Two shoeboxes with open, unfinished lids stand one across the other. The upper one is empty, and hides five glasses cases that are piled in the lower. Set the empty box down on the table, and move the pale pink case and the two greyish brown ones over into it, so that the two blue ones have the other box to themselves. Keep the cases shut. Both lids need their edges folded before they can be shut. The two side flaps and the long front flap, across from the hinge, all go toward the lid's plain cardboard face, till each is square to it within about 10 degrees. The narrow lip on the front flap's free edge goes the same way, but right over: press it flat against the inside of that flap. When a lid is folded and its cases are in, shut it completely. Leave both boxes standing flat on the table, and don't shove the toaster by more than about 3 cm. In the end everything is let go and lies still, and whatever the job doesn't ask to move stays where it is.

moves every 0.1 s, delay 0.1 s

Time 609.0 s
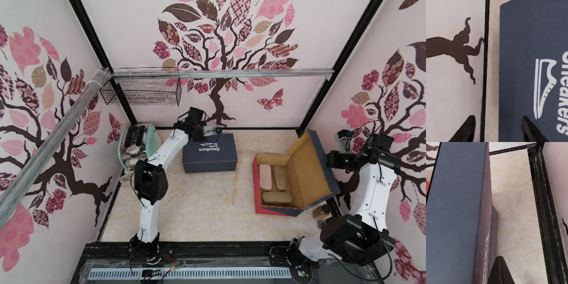C550 R619652357488575565598518498000 L489672411529573561504563422046

R462493500498505497500
R460495500499505496500
R463498500499506496500
R464501501500507496500
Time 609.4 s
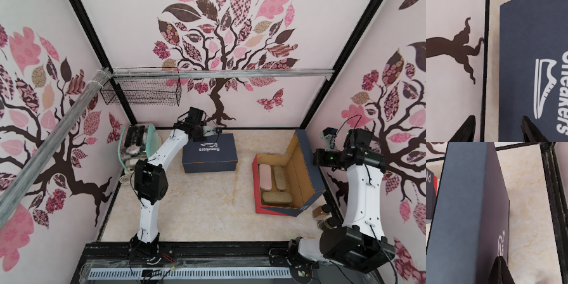C550 R604651357488578562599516499000 L489672411529573561504563422046

R480499501501508496500
R482502502501508496500 L505500488499499497500
R480505503502508496500 L511501477498497495500
R469510504501506495500 L514502467498496492500
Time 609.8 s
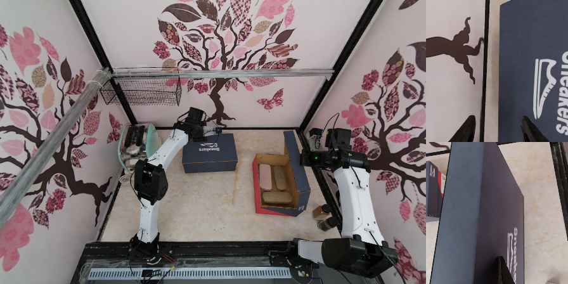C550 R593653358491580559599513498000 L489673410529574561505562422046

R479506503502506496500 L514497475500497493500
R483508504503507496500 L516494474501496491491
R484512506504507496500 L516495474501494490491
R475518506503506496500 L517501465499492489494
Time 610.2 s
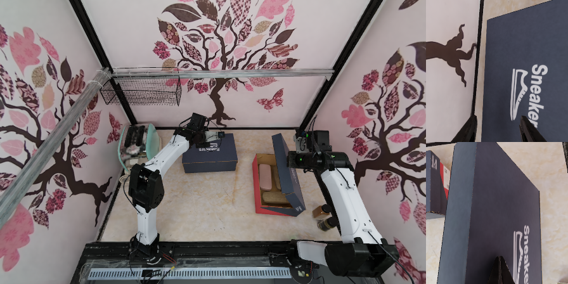C550 R583659358494582557600510497000 L493673401532573560511560421041

R483511506503505497500 L515499474500494491500
R487513507504506497500 L516497474501494490494
R488519509504507497500 L515498473501493490495
R481529509503506496500 L516502465499492489500
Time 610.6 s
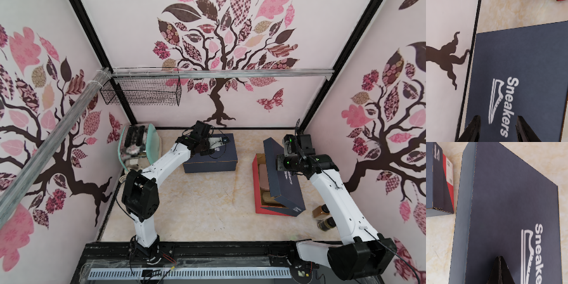C550 R574666358496583556600506497000 L499674389536572560520557420033

R488520508503505497500 L514499475500494491500
R493519509503506497500 L514497475500493490494
R496520510504506498500 L514499473500492489494
R492527509504505497500 L515503464499491489500
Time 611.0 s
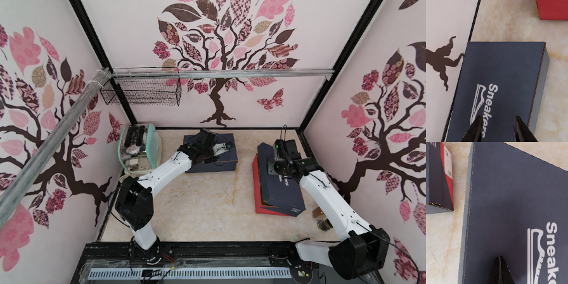C550 R569673358497584555600505497000 L504673381539570560526554420029

R495521509503504497500 L513501473499494491500
R498518508503504497500 L513498475500493490494
R501515509504504498500 L512499475500492490494
R500519508504504497500 L513504466499491489500
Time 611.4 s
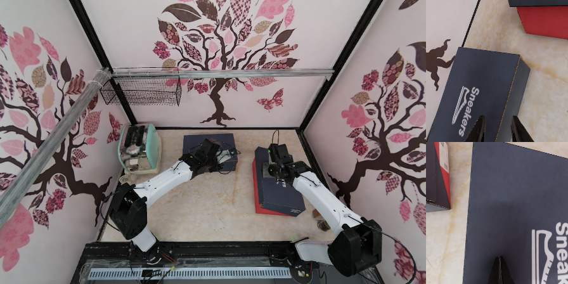C550 R566681359499584554600503497000 L509674370542567561534551421024

R501515507503504497500 L512502473499493491500
R502513507503504497500 L512501475499492490494
R503512506504504498500 L512500475499491490494
R503515506504504498500 L513503467499490489500
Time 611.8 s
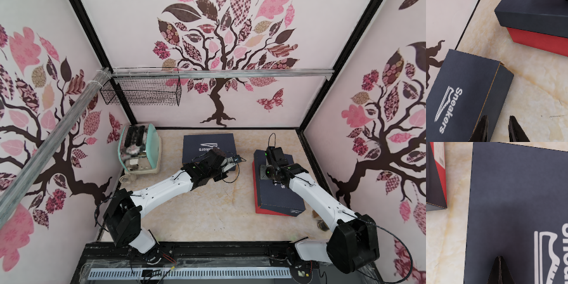C550 R565687359500585553600502497000 L515674360545565561541546421019

R504512505503503498500 L511502474499493491500
R504512505503503497500 L509502476499492491494
R504513505503503497500 L510502475499490490494
R503517505503503497500 L512504467499490489500
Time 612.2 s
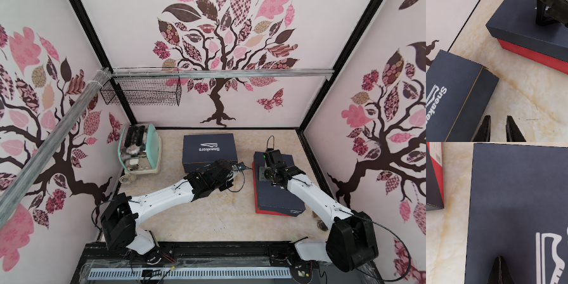C550 R564691360500584554600502496000 L520674350547563562548541422013

R504513505502503497500 L510503474499492491500
R504508504502503498500 L508502477499491490500
R505508501501503497500 L509501476500489490500
R505508500500503497500 L511503469499489489500
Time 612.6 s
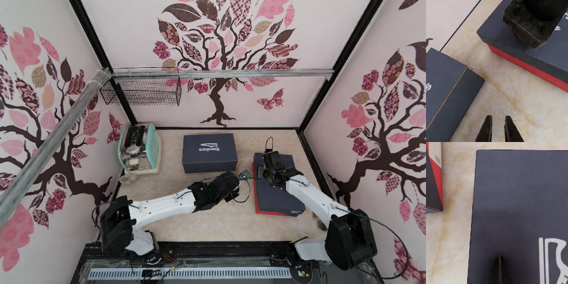C550 R564692361500583556600502496000 L525675339549560563554535424012

R506508499500503497500 L517506463499490488495
R506508499499503497500 L517509468498489487494
R506508498499503498500 L515512474498488488500
R505499497498503498514 L519520478498487489496
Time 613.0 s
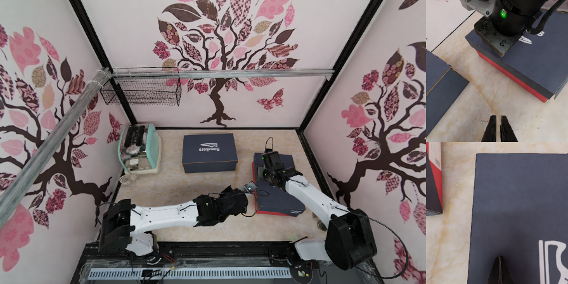C550 R564692362501582557600502496000 L532674326554555564561527425003

R505490496498502498505 L522527480498487490500
R505484495497501498500 L523528482498488490500
R504475493498501499508 L526526485498489489500
R501467493500500500514 L529522489499489487500
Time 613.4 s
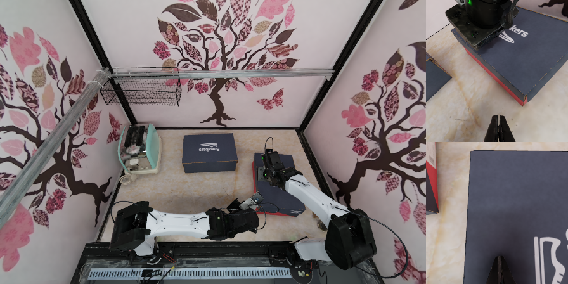C550 R565692360504584555600499494004 L540682317553553566568519429000

R499460495503500501508 L532521490499489485500
R498453495505500501517 L534521490499489485500
R498451495506500502517 L532520491499490486500
R498453495506500502509 L528517493500491487500
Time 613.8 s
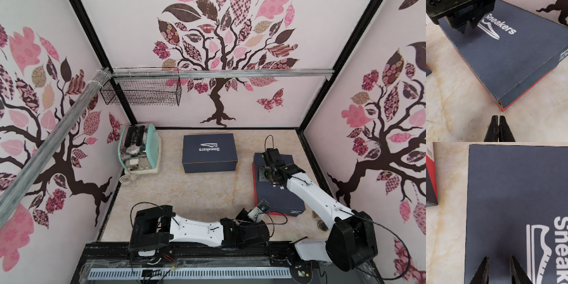C550 R565688358505586551600497494027 L550690312554550568574511434000

R499458495506500502500 L523514495500492489500
R499465497506500502500 L515509498501493491500
R499465497506500502516 L508505500501494494500
R499464498507500502516 L502503502502496496500
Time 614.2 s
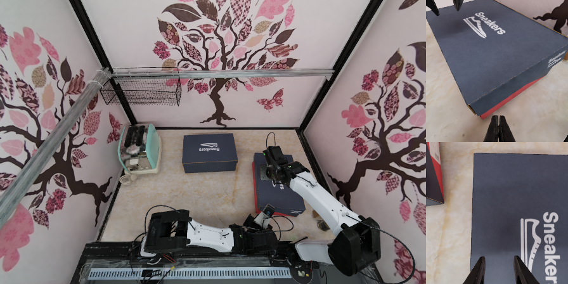C550 R565682356505586550600497494035 L557694310555546570578502438000

R498461499507500502509 L500503502502496498500
R498462499508500502500 L500505501502497500500
R499464499508500502500 L499507501502497501500
R499466498507500502500 L499507501
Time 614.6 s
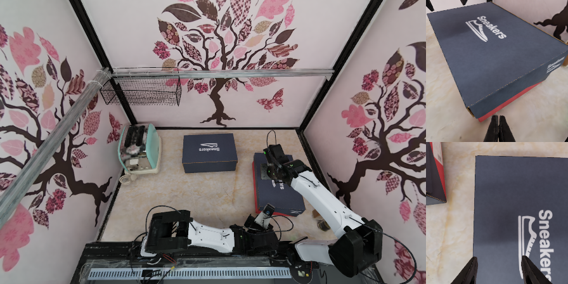C550 R565679354506586550600497494047 L557694311554544572580500439000

R499465499507500503500 L499505501
R499465500508500503500
R499468500508500503500
R499472500508500503500
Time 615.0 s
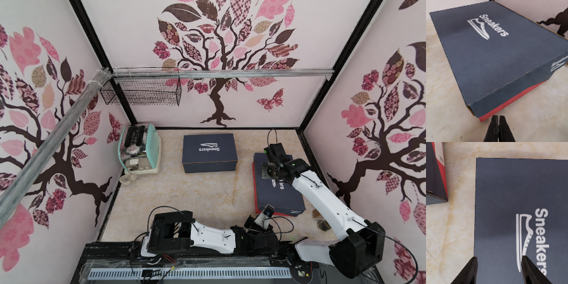C550 R565676354506587550600497494047 L557695311553543573581502441000

R498473502508500503500
R498473503508500503500
R498473503508500503500
R498473503508500502500
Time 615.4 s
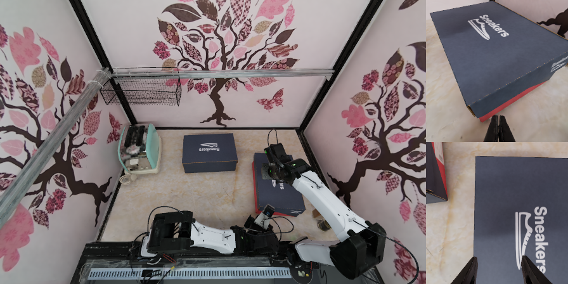C550 R565676353506587550600497493047 L557695311553543573581502441000

R499476503508500502500
R500485502505500501500
R501496501
hold
